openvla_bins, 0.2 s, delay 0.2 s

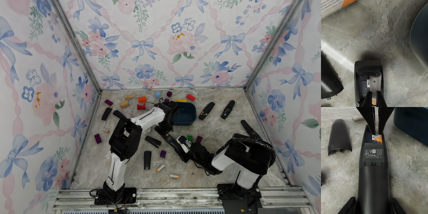R 109 238 905, -60 -17 78, 71 -58 41, 39. L 28 153 936, 6 54 84, 70 -62 35, 7. Camera 882, -2 -61 -80

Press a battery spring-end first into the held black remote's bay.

128 128 128 128 126 128 0 128 129 129 128 127 129 16
